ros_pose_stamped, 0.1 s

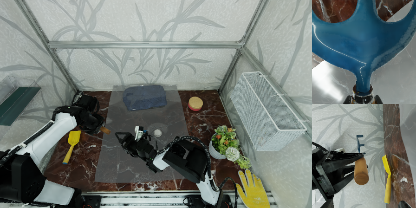R 279 137 123, 54 84 -5, -3 -4 -100, 70. L 334 245 132, 28 -7 -96, 83 -49 27, 23. Camera -51 -59 800, 64 0 -77, 0 -100 0
right_pose: {position: {x: 0.2790, y: 0.1369, z: 0.1234}, orientation: {x: -0.696, y: 0.202, z: -0.193, w: 0.661}}
right_gripper: {position: 0.0705}
left_pose: {position: {x: 0.3344, y: 0.2453, z: 0.1323}, orientation: {x: 0.857, y: 0.494, z: 0.105, w: 0.100}}
left_gripper: {position: 0.0233}

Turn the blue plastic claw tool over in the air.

right_pose: {position: {x: 0.2779, y: 0.1379, z: 0.1301}, orientation: {x: -0.687, y: 0.197, z: -0.192, w: 0.673}}
right_gripper: {position: 0.0704}
left_pose: {position: {x: 0.3390, y: 0.2432, z: 0.1387}, orientation: {x: 0.859, y: 0.489, z: 0.106, w: 0.109}}
left_gripper: {position: 0.0000}
